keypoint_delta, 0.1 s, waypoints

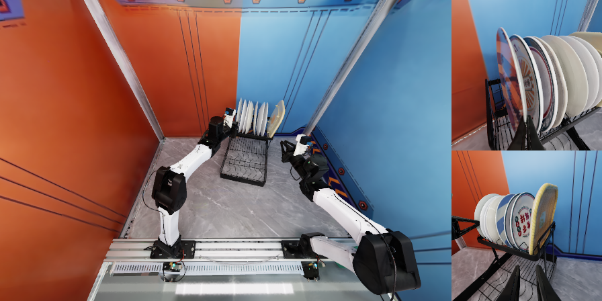R 288 488 459, -29 -5 96, 95 14 29, 20. L 55 476 600, 59 14 80, 81 -5 -59, 3. Camera 795, 0 76 65, 100 0 0

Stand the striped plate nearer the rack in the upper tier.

R500500500505501502497500499 L503511503497497502505496497
